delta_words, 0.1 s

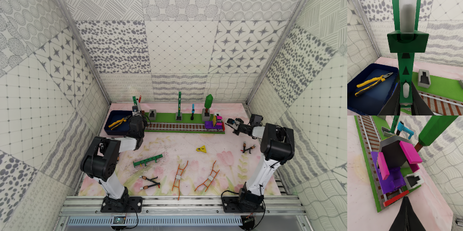R 368 806 604, -60 46 65, 42 -51 75, 0. L -226 706 603, -22 21 95, 98 2 22, 16. Camera 878, 0 76 64, 100 0 0

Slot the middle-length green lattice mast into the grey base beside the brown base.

R right 0 L right 40 up 15 away 30 tipaway 6 cw 10 close 16
